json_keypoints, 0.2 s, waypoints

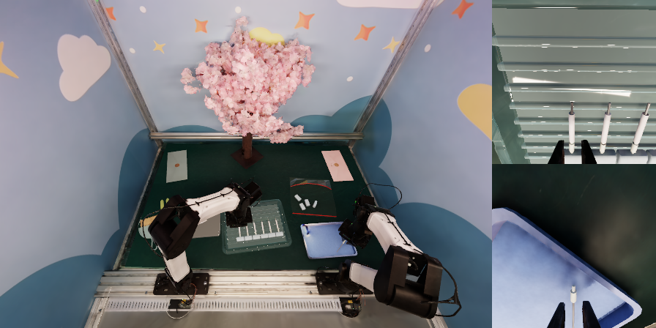R 153 -357 33, -1 0 -100, -71 -70 1, 17. L 216 93 45, -2 1 -100, 14 -99 -1, 16. Camera -128 66 883, 63 0 -77, 0 -100 0
{"right": {"points": [153.7, -356.2, 153.1, 166.0, -343.6, 32.9, 139.4, -369.8, 33.2]}, "left": {"points": [217.9, 92.6, 164.6, 218.4, 75.4, 44.5, 213.5, 111.1, 44.8]}}

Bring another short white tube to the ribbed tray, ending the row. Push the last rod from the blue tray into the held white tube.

{"right": {"points": [153.7, -356.3, 152.9, 166.1, -343.7, 32.8, 139.5, -369.8, 33.1]}, "left": {"points": [218.4, 114.6, 200.8, 216.1, 96.1, 80.8, 219.0, 133.2, 80.8]}}
